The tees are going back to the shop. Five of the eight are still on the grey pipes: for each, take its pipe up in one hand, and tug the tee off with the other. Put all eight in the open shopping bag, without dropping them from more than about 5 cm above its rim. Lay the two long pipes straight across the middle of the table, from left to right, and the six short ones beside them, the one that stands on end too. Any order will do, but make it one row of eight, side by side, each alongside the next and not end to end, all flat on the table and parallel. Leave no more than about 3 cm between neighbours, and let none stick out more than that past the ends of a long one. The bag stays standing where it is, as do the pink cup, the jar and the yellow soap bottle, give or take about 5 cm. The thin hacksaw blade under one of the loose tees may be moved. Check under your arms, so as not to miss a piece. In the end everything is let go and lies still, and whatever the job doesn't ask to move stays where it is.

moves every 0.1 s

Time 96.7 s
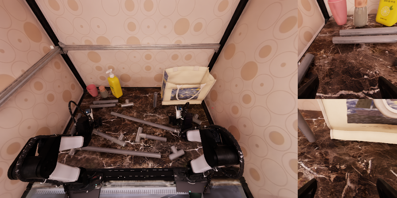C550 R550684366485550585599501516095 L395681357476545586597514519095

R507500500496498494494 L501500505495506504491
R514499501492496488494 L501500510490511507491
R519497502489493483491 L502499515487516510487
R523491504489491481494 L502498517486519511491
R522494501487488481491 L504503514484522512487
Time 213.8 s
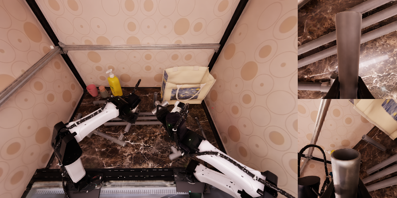C550 R516626344473525593555583494032 L472666342506597523593503462026

R505475537501497491490 L534513503499532498490
R506475537501498491490 L535513503499532498490
R507474537501498491490 L534514502499532498490
R507474538501497491490 L534516500499532499490
R508473538501497491490 L533516499499531499490
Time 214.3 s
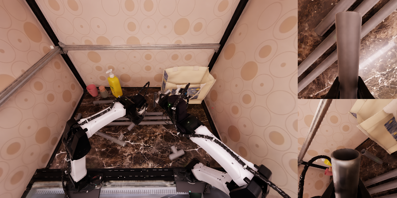C550 R520620358478530593564577491032 L480670344511598519576504436026

R509475539501497491490 L533516499499531499490
R508475538501497490490 L533516500499531498490
R509476539501497490490 L532516500499531498490
R510476539501497490490 L532517499499532498490
R512476539500497490490 L531518498499532499490
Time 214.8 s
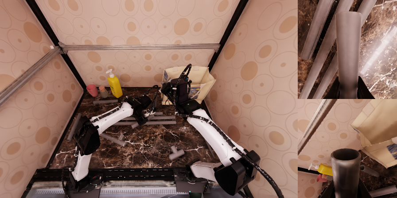C550 R526613375483535592573568488032 L490676345514598514547506412026

R512476539500497490490 L531518496499532499490
R513478539500497490490 L529520495498532499490
R514480539499496489490 L527521494498532499490
R516482538499496488490 L522528494497527499490
R517482538498495488490 L517536494497523499490
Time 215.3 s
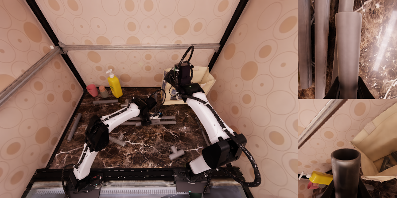C550 R532606391487539591580558486032 L498683346516598510515507401026

R518483537498495487490 L513528494497516498490
R520485536498494487490 L511519494498510497490
R523489533497493485490 L509511494497507497490
R526492531496492483490 L509509493497505497490
R531496526496490481490 L508508493497504497490
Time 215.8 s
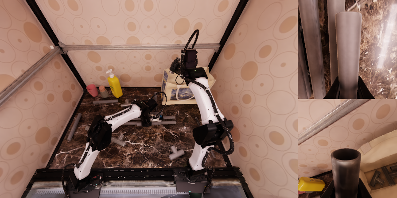C550 R542599406491543590589544488032 L499687346516598509507508401026

R535501520495489479490 L508508493497503497490
R537512511495486478490 L506508494497503497490
R536518505496484477490 L504507495497502498490
R529530502496482478490 L502505497
R522534503498481480490 L500503499
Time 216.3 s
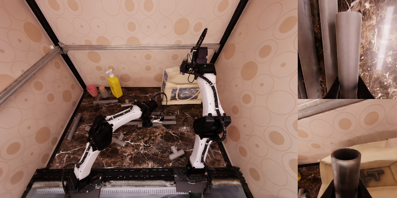C550 R559609409492555583598519497032 L501689344520598505504505400026

R509517502502484486490
R505499506508484488490
R503484511513484490490
R505487512512485491490
R506487510510489493490
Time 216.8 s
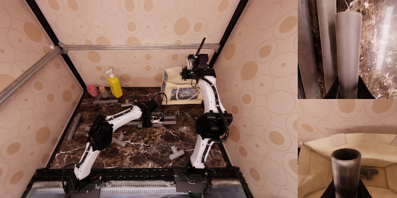C550 R562619410486559579599507512032 L501690344520598505504504400026

R503491511509492495490
R500495512508493497490
R500499513507494498490
R501499513506495498490
R502498513506496498490
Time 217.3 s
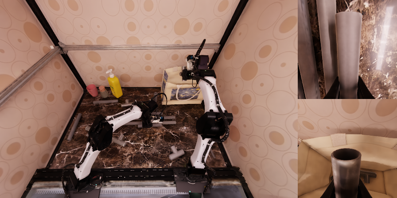C550 R562621411484558580598503518032 L501690344520598505504504400026

R503500514506496499490
R503504514505496499490
R503507514504496499490
R503506513504497499490
R502504513504497500490
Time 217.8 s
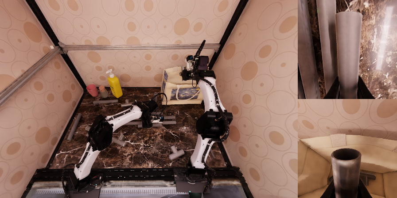C550 R562622413483557580598501520032 L501690344520598505504504400026

R502502512504498500490
R502500511504498500490
R502500511504498500490
R502500510504498500490
R502500509503498500490
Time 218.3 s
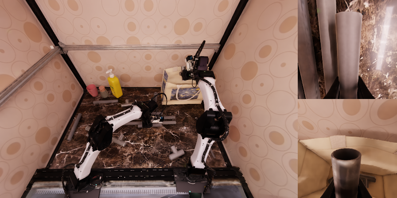C550 R562622414482556581598500521032 L501690344520598505504504400026

R502500506
R500499503
R499496501
R499495500
R500495499
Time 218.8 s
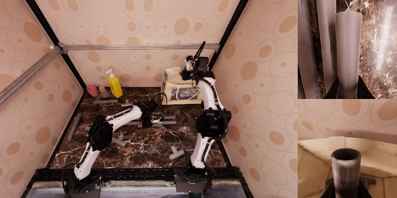C550 R563623416481555582598500522032 L501690344520598505504504400026

R500496499
R500496499
R500496499
R500496499
R500497499
R500498499
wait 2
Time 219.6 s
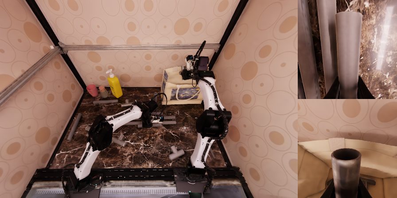C550 R563622416481554582597500522032 L501690344519598505504504400026

hold
hold
hold
R500501499499500501535 L502503495498500500490
R500500499500500500535 L505508490496501500490
R500500499500500500530 L504512490496501501490
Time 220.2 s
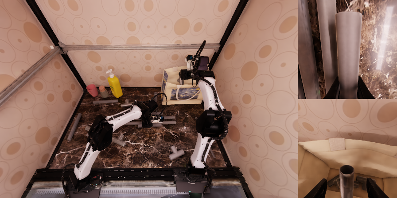C550 R563622416481554582597500522064 L501690344519598505504504400026

L503516491495501502490
L502519491495500502490
L501521493495500502490
L501521493495500502490
L500521493495500502490
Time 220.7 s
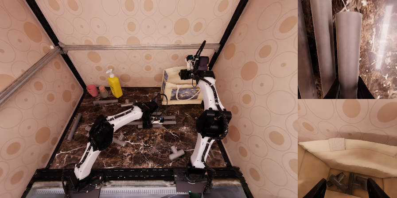C550 R563622416481554582597500522066 L501691343519598504503504400026

L500520493495500502490
L501518494495500502490
L502517494496500502514
L502515495496500501511
L503513496497500500510
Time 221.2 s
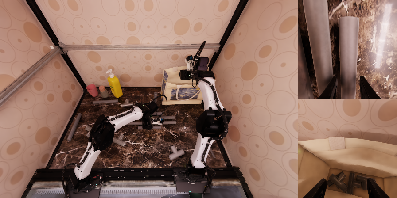C550 R563623416481555582597500522066 L501693343517598503503502400036

R500498500 L503512496497500500500
R500498500 L503512496497500501500
R500498500 L502511496497500501500
R500497500 L503504497498500500500
R500497500 L504492501501500498500
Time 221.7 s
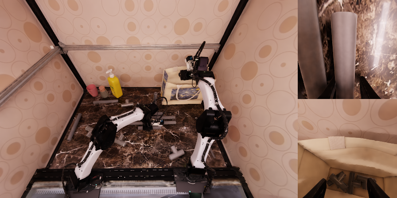C550 R563623415481555581597500522066 L501697341516599500503499400036

R500496500 L506480504503500496500
R500497500 L506472505505500494500
R500497500 L508461506506500492500
R500497500 L509450508508500491500
R500498500 L504444510508499491500
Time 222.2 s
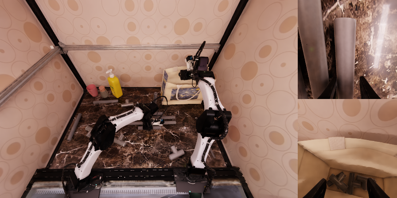C550 R563623416481555582597500522066 L502693342518598501503501400036

L500443513508499492500
L488452521507498493508
L478462527506498495508
L468471533505497496510
L463476536506497496506
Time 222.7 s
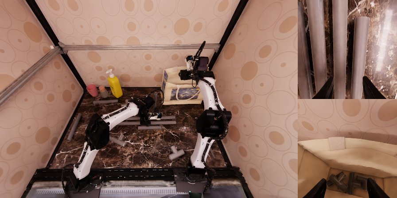C550 R563623416481555582597500522066 L496685349522597506507504400047

L465476535506498496508
L467477532507499496506
L469476532508499495509
L469477533508499495506
L469477534508499495509
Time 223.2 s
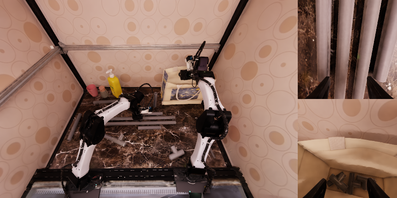C550 R563623416481555582597500522066 L482685360523597508513506401060

L469477535509500496506
L470478535509500496505
L471478536510500496500
L471478538510500496500
L471480538509500497500
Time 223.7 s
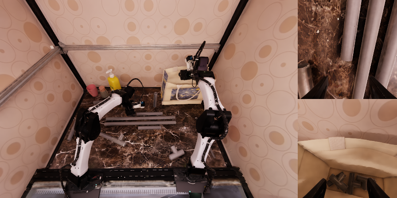C550 R563623416481555582597500522066 L469683372525596515517511402066

L470484538509500497500
L469490536507500498500
L468498533505500499500
L468499534505500500500
L470497531505501500500
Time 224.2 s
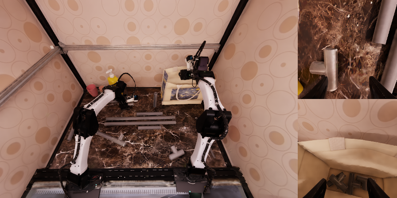C550 R563623416481554582597500522066 L457681385526594522520517404066

L473495526504501500500
L477495521504501500500
L485495513503502500500
L488496510
L489496511
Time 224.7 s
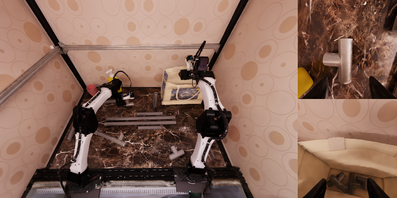C550 R563623416481554582597500522066 L450681391525593525521520404066

L488496512502501500500
L486497510
L487497508
L488496508
L489496509502500500500
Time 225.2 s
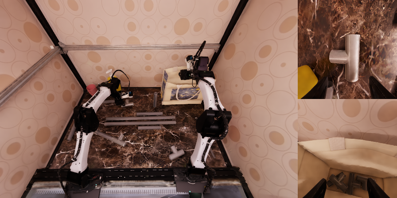C550 R563623416481554582597500522066 L447681395525593526521521404066

L489497508
L491497506
L493496505
L494496503
L495496503
L495495504
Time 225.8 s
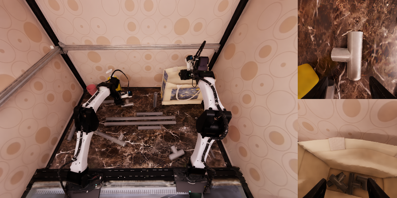C550 R563623416481554582597500522066 L446682396525593526521521405066

L495495504
L496496503
L497498502
hold
hold
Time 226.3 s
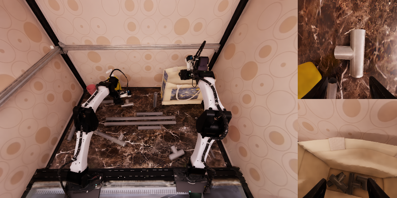C550 R563623416481554582597500522066 L444681397525593527521522405066

hold
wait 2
R499494491498499502500 L500509499499500500500
R498487482497499503500 L499518499497500500500
R497484469496497505500 L498528497495500501500
R495483459496496506500 L498536496493500501500
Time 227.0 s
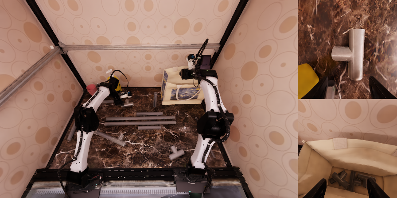C550 R563617411479554582597502524066 L445684396525593525520520404066

R494489453495495508500 L497536496493500501500
R493499452493494509500 L497531496494499501500
R490508455491494510500 L498522497496499501500
R489512457490493510500 L498514498497500501500
R483517458487491510500 L498510499
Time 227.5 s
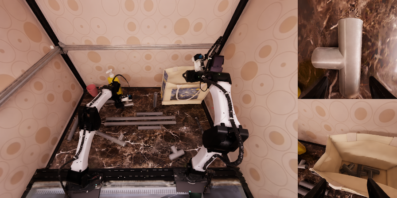C550 R561608392469552580595510530066 L444694395524595518520513403066

R478519459486490509500 L499508499
R469526464482488508500 L499505499
R463535468479487506500 L499503499
R459541477476486505500 L499503499499499500460
R455543482475485503500 L499503499499499500460
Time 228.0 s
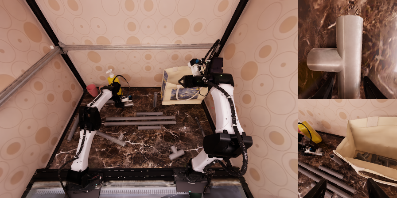C550 R550611380456560567589521540066 L444696395524595517520513403040

R456545490474486502500 L499502499499499500460
R458551494472487501500 L499502499499500500468
R459555493470487501500 L498502499500500500469
R461554490470488501500 L499502499500500500469
R462552483471487502500 L499498500
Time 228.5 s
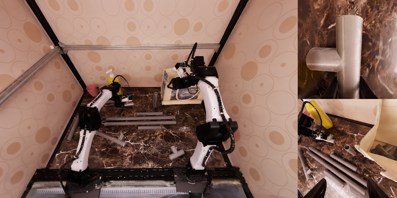C550 R534621379447573543582532548066 L444696395525595517520512403031

R463549477472486502500 L499493500501499500490
R466545468474485504500 L499485502503499500490
R469540462476484505500 L500477503505500500490
R475536454478484506500 L500466504507500499490
R480532449480483507500 L500455506509500499490
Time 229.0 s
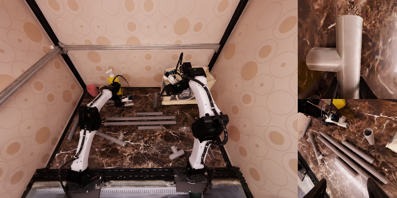C550 R524633369439578516572545553066 L444695395525595517520512403031

R486522459485488505500 L503447504511500498490
R490509472491492504500 L506440503512501497490
R492502482494495503500 L517442496515504494490
R494505486494496503500 L528448491518506492490
R495508487492497502500 L536456486520509489490
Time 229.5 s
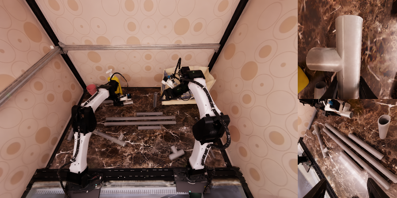C550 R522634363436576509567549556066 L445686392527593523520518404031

R495509488492497502500 L545456490523511487490
R496509489493498501500 L550454495525512486490
R497508493494499501500 L549452497526511485490
R498506497496500500500 L547452497526511485490
R500502500 L546452495526512484490
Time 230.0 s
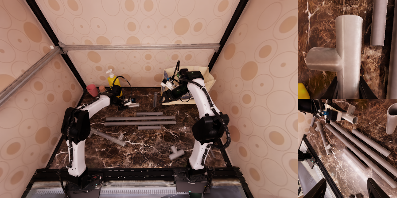C550 R521636360435576503565554554066 L460681382543584534510533406031

R500502501 L546451494525512483490
R500502502 L546451492525513483490
R500502502 L547450491524513483490
R500502502 L547450490524513482490
R500502502 L547450488524513482490
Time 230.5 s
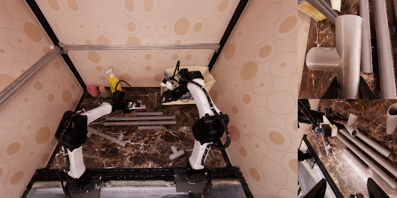C550 R521636360435576503565554554066 L475677376560569540503548412031

R500502501 L546450487523513481490
R500502501 L546449486523513481490
R500502501 L546447486523513480490
R500502501 L545447484522514480490
R500502501 L545446483521514479490
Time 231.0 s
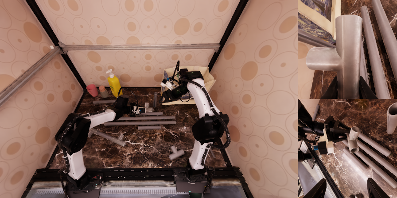C550 R521636360435576502565554553066 L490672369576551539499562421031

L533450489518510483490
L530453488516509484490
L527458488515508485490
L527462486514508486490
L521467488511506489490
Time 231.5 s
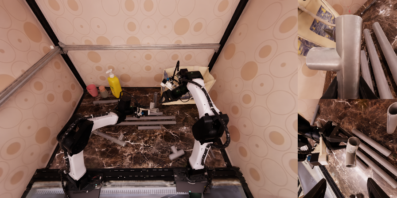C550 R521636360435576502565554553066 L500665365586535536500572430031

L519471490510506490490
L515475492508505491490
L515478492507504491490
L515482491506504492490
L514485490506504493490
